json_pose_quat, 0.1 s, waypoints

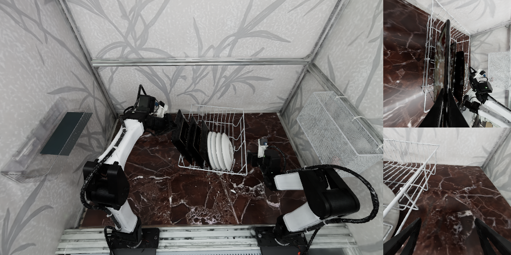R 378 -290 80, 89 -7 -45, -4 -100 9, 94. L 414 136 252, 37 -66 -66, -7 -72 69, 6. Camera -114 66 876, 64 -1 -77, -1 -100 0
{"right": {"position": [0.378, -0.290, 0.080], "rotation": [0.046, 0.851, 0.007, 0.523], "gripper": 0.094}, "left": {"position": [0.414, 0.136, 0.252], "rotation": [0.371, 0.909, 0.039, 0.185], "gripper": 0.006}}

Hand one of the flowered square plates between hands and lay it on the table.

{"left": {"position": [0.414, 0.154, 0.318], "rotation": [0.412, 0.886, 0.005, 0.213], "gripper": 0.000}}
